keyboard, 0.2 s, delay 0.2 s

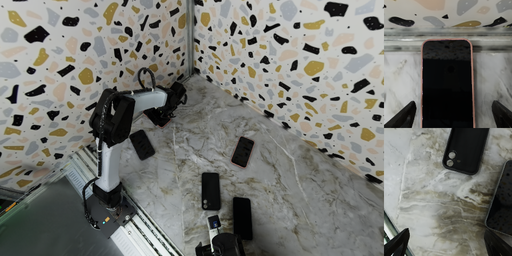R 77 689 -20, -11 89 44, 97 0 24, 92. L -163 734 522, -38 86 35, 66 -1 75, 92. Camera 769, 0 86 51, 100 0 0

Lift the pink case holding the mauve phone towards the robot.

L> f5
